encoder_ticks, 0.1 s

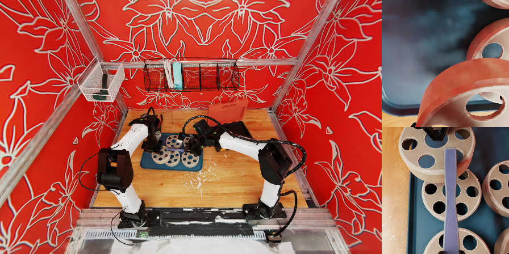R joints 43 105 78 -27 -25 -29, 299 63 133, 12 68 -72, 98 -18 0, 12. L joints -12 101 80 -69 -1 1, 314 240 100, 1 0 -100, -21 -98 0, 41. Camera -143 45 865, 64 -2 -77, -5 -100 -2
2535,3239,2939,1746,1766,1720,12,1910,3192,2954,1263,2042,2055,41

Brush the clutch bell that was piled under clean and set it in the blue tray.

2539,3239,2930,1774,1746,1720,0,1911,3200,2962,1256,2042,2008,20
